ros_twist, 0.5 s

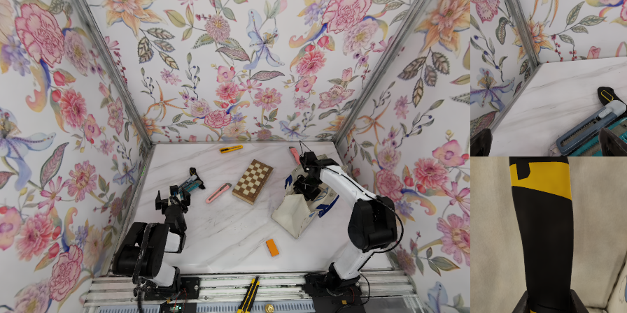R 336 -234 89, 6 8 -100, -73 -67 -9, 33. L 351 348 121, 93 35 -10, 32 -92 -24, 96. Camera -89 79 899, 63 -2 -77, -2 -100 1

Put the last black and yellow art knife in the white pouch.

right_twist: {linear: {x: -0.003, y: -0.001, z: 0.000}, angular: {x: -0.02, y: 0.00, z: 0.00}}
right_gripper: {position: 0.045}
left_twist: {linear: {x: 0.000, y: 0.000, z: 0.000}, angular: {x: 0.00, y: 0.00, z: 0.00}}
left_gripper: {position: 0.096}
